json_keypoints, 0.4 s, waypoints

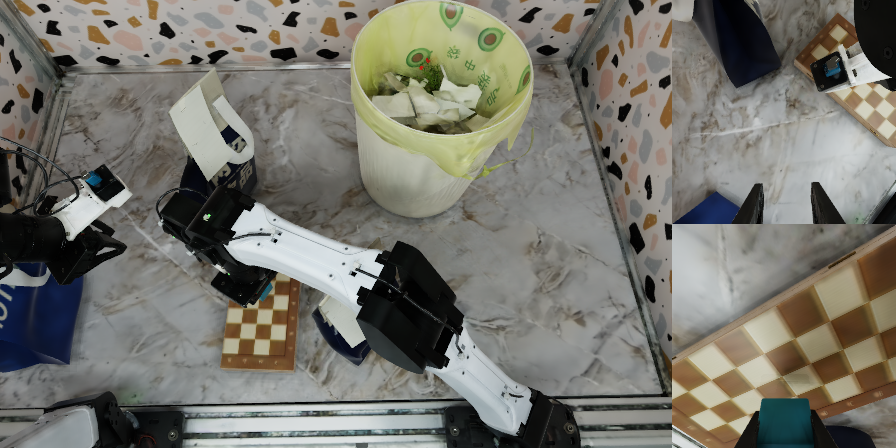R 223 91 74, -1 -2 -100, 84 -55 0, 29. L 250 278 212, 33 -40 -86, -76 -65 1, 30. Camera -21 -40 843, 42 0 -91, -2 -100 -1
{"right": {"points": [224.9, 93.7, 194.3, 202.8, 104.3, 74.3, 243.8, 77.3, 74.4]}, "left": {"points": [210.9, 325.4, 314.5, 231.2, 261.6, 211.7, 269.6, 294.2, 211.4]}}

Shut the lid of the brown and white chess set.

{"right": {"points": [223.1, 92.9, 174.8, 205.1, 99.9, 54.8, 237.0, 78.9, 54.9]}, "left": {"points": [210.9, 325.4, 314.5, 231.2, 261.6, 211.7, 269.6, 294.3, 211.4]}}
